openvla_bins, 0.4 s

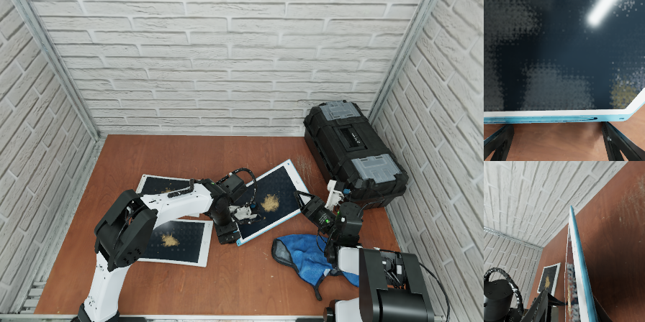R 183 111 877, -53 -53 66, 50 44 75, 36. L -44 227 940, 16 58 80, 30 74 -60, 89. Camera 885, 1 -63 -77

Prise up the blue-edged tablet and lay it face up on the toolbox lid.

128 132 131 120 119 119 97 128 128 128 128 128 128 245
